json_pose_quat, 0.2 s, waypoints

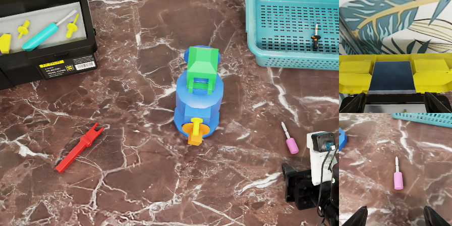R 246 -261 55, 75 14 -65, 18 -98 0, 75. L 590 362 316, 83 20 -53, 23 -97 -1, 79. Camera 7 -2 857, 41 1 -91, 0 -100 -1
{"right": {"position": [0.246, -0.261, 0.055], "rotation": [0.040, -0.904, -0.082, -0.419], "gripper": 0.075}, "left": {"position": [0.590, 0.362, 0.316], "rotation": [0.060, -0.868, -0.098, -0.483], "gripper": 0.079}}

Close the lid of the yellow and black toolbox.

{"right": {"gripper": 0.076}, "left": {"position": [0.598, 0.368, 0.321], "rotation": [0.060, -0.861, -0.103, -0.494], "gripper": 0.080}}
